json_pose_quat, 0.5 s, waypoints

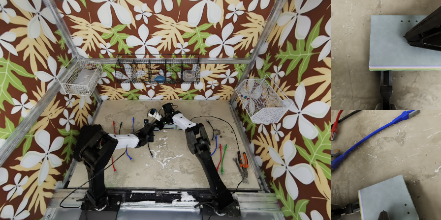R 478 79 38, 2 79 -61, 93 -23 -27, 0. L 407 108 23, 63 0 -77, 2 -100 1, 6. Camera -97 -48 886, 65 4 -76, 4 -100 -2
{"right": {"position": [0.478, 0.079, 0.038], "rotation": [0.360, -0.742, -0.504, -0.259], "gripper": 0.000}, "left": {"position": [0.407, 0.108, 0.023], "rotation": [0.002, 0.941, 0.009, 0.337], "gripper": 0.006}}

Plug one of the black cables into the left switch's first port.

{"right": {"position": [0.474, 0.073, 0.009], "rotation": [0.353, -0.760, -0.495, -0.230]}, "left": {"position": [0.419, 0.109, 0.030], "rotation": [0.003, 0.936, 0.017, 0.352], "gripper": 0.000}}
